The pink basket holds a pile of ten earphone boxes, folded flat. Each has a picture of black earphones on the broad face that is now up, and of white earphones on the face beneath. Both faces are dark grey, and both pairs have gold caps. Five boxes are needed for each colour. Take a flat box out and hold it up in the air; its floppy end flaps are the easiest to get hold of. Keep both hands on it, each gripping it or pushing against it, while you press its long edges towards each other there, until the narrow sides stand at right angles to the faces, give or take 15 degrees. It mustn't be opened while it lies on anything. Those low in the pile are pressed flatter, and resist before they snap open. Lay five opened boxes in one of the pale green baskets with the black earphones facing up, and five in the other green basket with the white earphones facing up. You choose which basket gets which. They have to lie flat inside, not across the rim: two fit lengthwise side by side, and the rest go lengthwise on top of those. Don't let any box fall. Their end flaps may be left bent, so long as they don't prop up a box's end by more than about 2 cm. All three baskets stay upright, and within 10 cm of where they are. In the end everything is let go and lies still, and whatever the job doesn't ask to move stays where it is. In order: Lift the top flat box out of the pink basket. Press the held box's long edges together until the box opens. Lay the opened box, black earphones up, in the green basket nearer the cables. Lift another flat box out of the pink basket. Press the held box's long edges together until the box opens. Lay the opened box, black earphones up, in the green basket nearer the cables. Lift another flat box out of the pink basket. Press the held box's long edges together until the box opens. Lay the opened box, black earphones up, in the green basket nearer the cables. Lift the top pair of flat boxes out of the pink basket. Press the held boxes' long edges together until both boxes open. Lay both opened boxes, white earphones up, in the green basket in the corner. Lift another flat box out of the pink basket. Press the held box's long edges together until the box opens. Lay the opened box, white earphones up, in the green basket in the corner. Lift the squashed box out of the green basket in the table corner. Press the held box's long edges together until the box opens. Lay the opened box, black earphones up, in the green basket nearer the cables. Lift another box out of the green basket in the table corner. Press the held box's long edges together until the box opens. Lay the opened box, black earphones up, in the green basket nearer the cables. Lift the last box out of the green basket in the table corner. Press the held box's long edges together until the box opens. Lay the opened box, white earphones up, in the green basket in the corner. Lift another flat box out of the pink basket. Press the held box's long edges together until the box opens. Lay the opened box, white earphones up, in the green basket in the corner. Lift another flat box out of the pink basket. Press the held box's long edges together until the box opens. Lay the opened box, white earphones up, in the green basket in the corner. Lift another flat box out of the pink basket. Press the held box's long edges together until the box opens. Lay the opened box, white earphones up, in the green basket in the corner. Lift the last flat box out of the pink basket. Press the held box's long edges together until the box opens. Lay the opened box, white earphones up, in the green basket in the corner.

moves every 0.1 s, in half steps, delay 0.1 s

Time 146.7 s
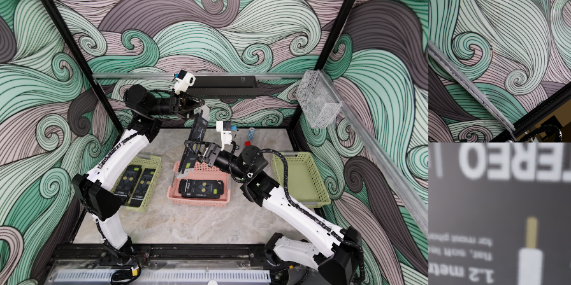C549 R475602344411477538506578562093 L492583363597484479475419446058

R501492498
R503492499
R501492498
R501494498
R501494498
R501494498
R501496498
R500496496
R500496496
R499496497
R501496498
R501496498
hold
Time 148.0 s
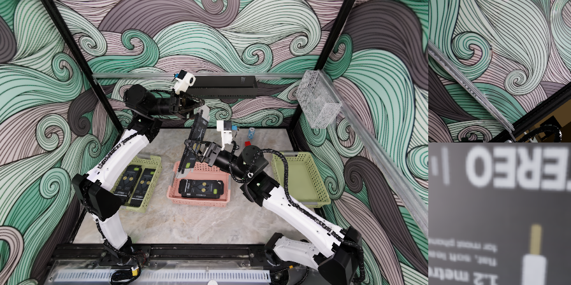C549 R475601344411476539506578562093 L492583363597484479475419447058

hold
hold
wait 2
R499502497498500499495
R501502498497502496495
R504504497497506494492
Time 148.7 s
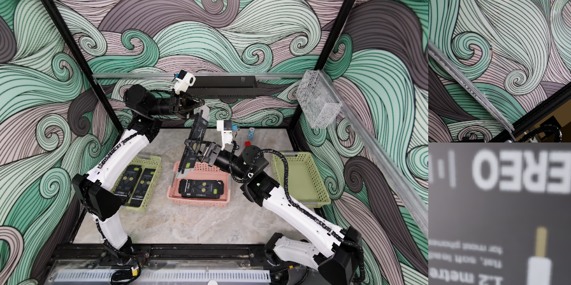C549 R476601344411475539506578563090 L492583363597484479475419447058

R505506498495510488492
R506504497493514484492
R506504497493516480495
R506502494491518479495
R506502494494518478506
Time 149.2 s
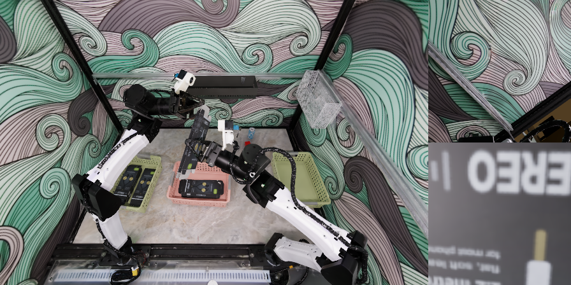C549 R476600343412482543513580559086 L492582363596484479475419448058

R508508498495520477500 L500508504
R511510501495520477500 L501512510
R510510503498516483500 L502514513
R509510505501512487500 L502514513
R505508503500508491506 L500512512
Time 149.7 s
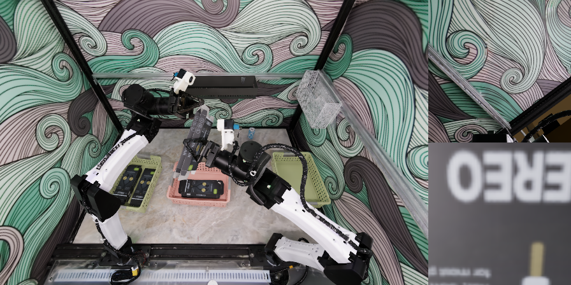C549 R477600342414492551525580555083 L492581361596484478474420446058

R504504500500504496500 L501510510
R501500498502502496506 L501506507
L503504504
R499500497501500498506 L503502504
L503502504
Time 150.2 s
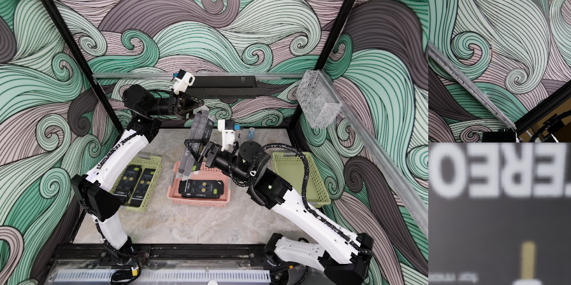C549 R478601343415495553529579554079 L492582362596484479475420445058

R499500497500498500506
hold
R497498496502498501506
hold
R496500498502498501506
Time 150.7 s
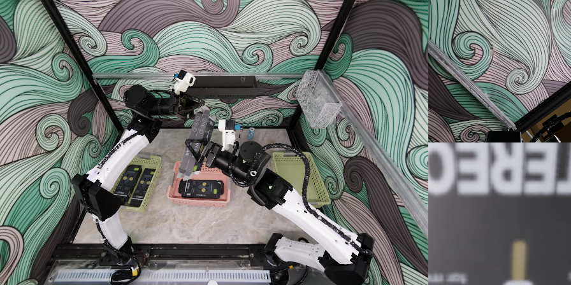C549 R478600343416495554529579553074 L492583363597485479475420446058

L499496497
R497502501500498500506 L499496497
L499496497
L499496497
R497500501 L499494497500500500527
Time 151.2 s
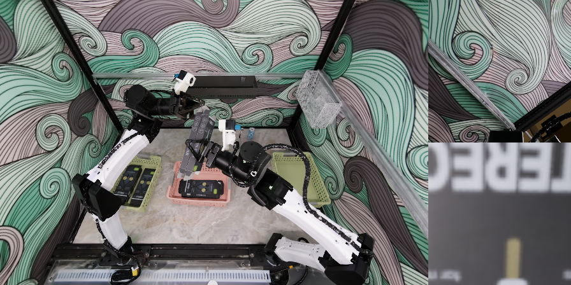C549 R478600343416494554529579554071 L492583363597485479475419446058

R497498501 L499492497500500500527
R520514484501502498500 L475498512503498499517
R545530472500508496506 L449504527504496497500
R562558504503520481500 L454510534506492497500
R564578545504532468500 L473518528505494498500
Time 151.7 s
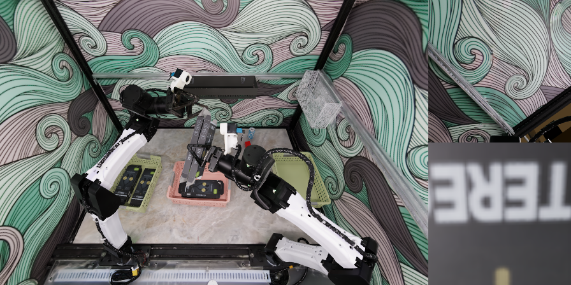C549 R481601338414494551528578556071 L488582367597483483476419447083

R565606602500544450500 L507526524507494499500
R568638638494554437500 L524532531507490499500
R583652644490554431500 L542552553510478503500
R595652637488550427500 L556568568511470506500
R614646620485546428500 L567596578515462518500
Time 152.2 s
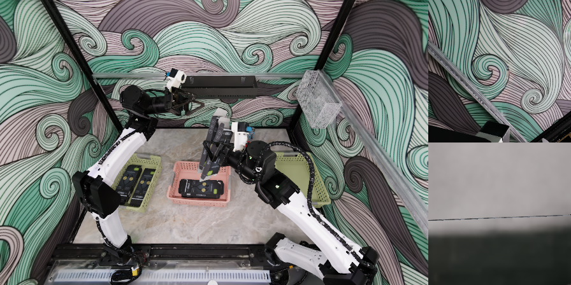C549 R494615356430512571560564548071 L488586374598482490480421442083

R624640607482544429500 L571618583519456527500
R635636591479540431500 L565646577527456542500
R643630577476536432500 L559660567534458555500
R654628560471534433500 L546676546539468570500
R657628546467530436500 L535684528543478579500
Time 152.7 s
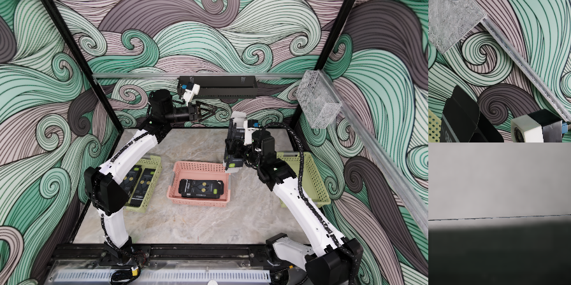C549 R518638377461541583590537524071 L500610388599502514511425435083

R661624527462528440500 L518684505546492587500
R663622515459524443500 L505680487545504591500
R664622497454522447500 L490664469543518592500
R665622484450520450500 L477648455538530592500
R665614470447516455500 L466632442535542590500
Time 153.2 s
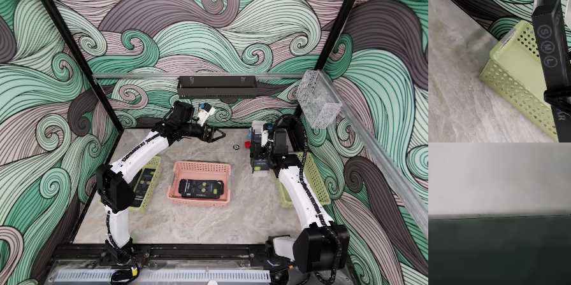C549 R548658384492565576600508504071 L503643389585547524546455423083

R666606464443514459500 L455622432529548589500
R672588462437512465500 L445616422523556586500
R675570464435510469500 L439610416518562583500
R675560453433506477500 L432606412511570579500
R668562435431504485500 L428600412506574576500
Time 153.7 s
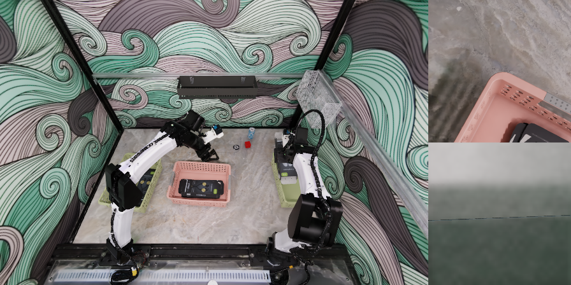C549 R582673383514584553599487494071 L495664378556581515538491408083

R656576412428502494500 L421592411502578572500
R645588399428500502500 L418586409496580569500
R588572411443498505500 L438560429493562549500
R533548432459496505500 L458542447492542532500
R495524451472494505500 L478524465491526516500
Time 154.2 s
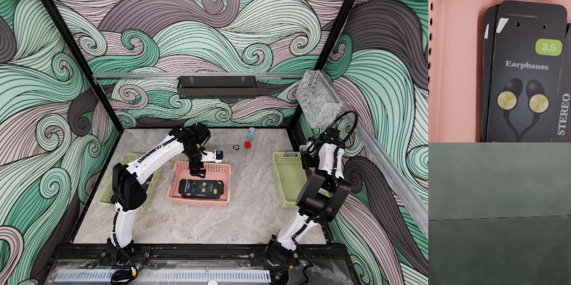C549 R614684374520595525598481495071 L483678367525597503502503400083

R485512469480496503500 L488516473491516509500
R491510470483500502500 L494512474490512506500
R493510471485502503500 L496512475491510504500
R494508474486502504500 L498510478491508504500
R495508481489502503500 L501508482493506501500
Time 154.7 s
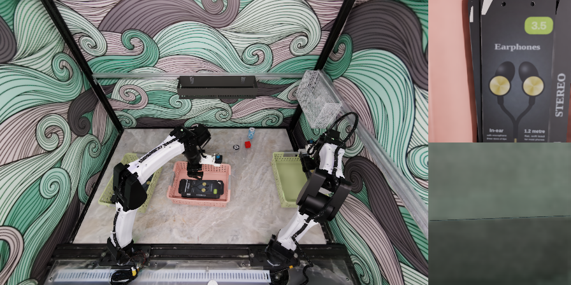C549 R613685371518596520598481499071 L481680365520598501495502400083

R498506487492502502500 L502504488
R499506493 L504500493
R499508497 L504496497
R500506500 L504494500
R499504502 L504494502
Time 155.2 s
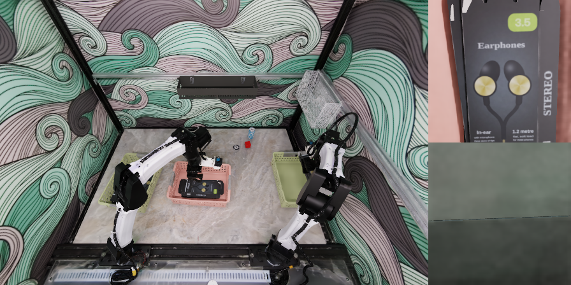C549 R612686369518597515598482500071 L481682363519598497492499400083

L502494501
L501494503
L501494503
L501494503
L501494503
L501494503
R478526506 L549526498501498494494
R457550511 L598558492501496489494
R439572512500502500500 L635590488499496486500
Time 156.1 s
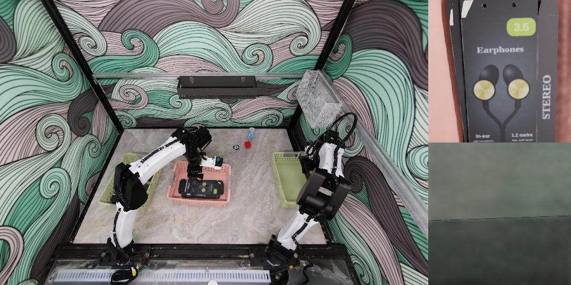C549 R611688369518597514598482500071 L484682362521598498492499400080

R436572513 L649616486494496485500
R446562518509508496500 L621622496495492488500
R452556521511510492500 L595610507498490487500
R463548521513510493500 L564584512501490489500
R473544519513508493500 L538576514502490492500
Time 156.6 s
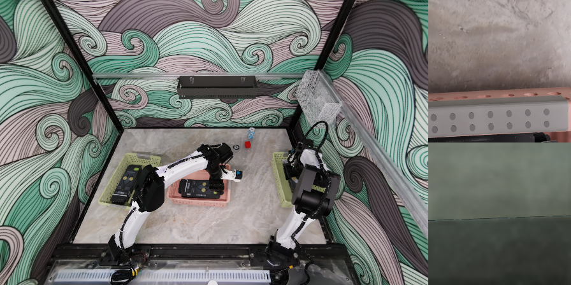C549 R596705370515598511599485501071 L506701357526596495490497401079

R491538516510508494500 L519566511500494496500
R500538512507506495500 L507558508
R505528507506504497500 L503546506
R504520502 L499542506
R501510498 L498534504
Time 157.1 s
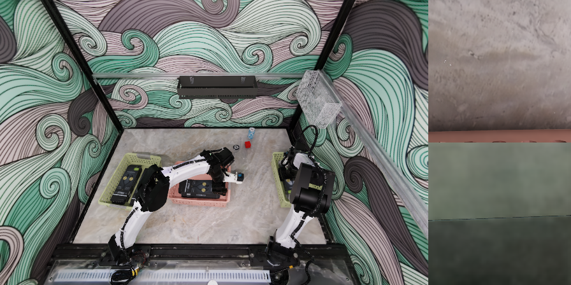C549 R594711372518597514598482498071 L509709359530595497492499400079

R501506498 L501528503
R501506498 L501522503
R499506497 L499522502
R499504497 L497524501
R499504497 L497524501
